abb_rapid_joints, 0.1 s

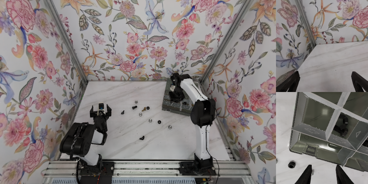R joints 12 129 121 -82 1 6, 427 -219 111, -1 -1 -100, 9 -100 1, 42. L joints -7 91 11 77 -23 12, 361 329 143, 96 29 -5, 27 -94 -23, 95. Camera -126 57 890, 64 0 -77, 0 -100 0
T_ROB_R: MoveAbsJ [12.0,129.0,120.7,-81.7,0.5,5.8], vmax, fine, tool0;
T_ROB_R: g_MoveTo 42.3;
T_ROB_L: MoveAbsJ [-6.7,91.4,11.4,77.1,-23.0,12.0], vmax, fine, tool0;
T_ROB_L: g_MoveTo 94.6;

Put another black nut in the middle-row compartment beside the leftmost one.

T_ROB_R: MoveAbsJ [20.1,119.1,102.8,-73.2,1.0,-10.7], vmax, fine, tool0;
T_ROB_R: g_MoveTo 42.7;
